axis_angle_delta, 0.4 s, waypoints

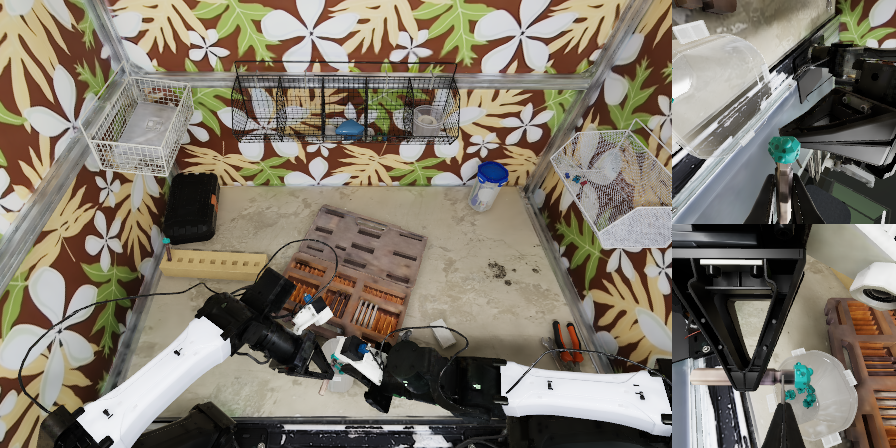R 104 40 172, 30 77 -56, 93 -36 1, 2. L 95 81 184, -30 -75 -59, -20 -55 81, 10. Camera -116 60 885, 63 0 -78, 0 -100 0

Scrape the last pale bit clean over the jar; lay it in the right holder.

right position: 0.8 -0.2 -0.2; rotation: -0.23 0.04 -0.97 1.5; gripper: 0.0
left position: 0.0 0.0 0.0; rotation: 0.48 0.87 -0.04 0.1; gripper: 0.0
